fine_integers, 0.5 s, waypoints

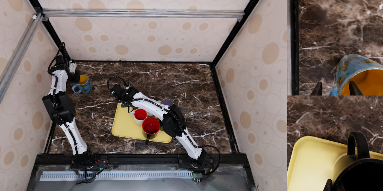R 350 80 97, 42 -2 -91, 12 -99 8, 7. L 507 449 107, 40 3 -92, 1 -100 -3, 37. Camera -105 20 997, 48 -2 -87, -1 -100 2
34954,8027,9696,30133,2063,6682,731,50687,44926,10683,-30486,-40,-6333,3702

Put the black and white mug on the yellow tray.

35429,7380,9675,29952,1987,6752,0,50726,44944,10711,-30455,12,-6297,3764
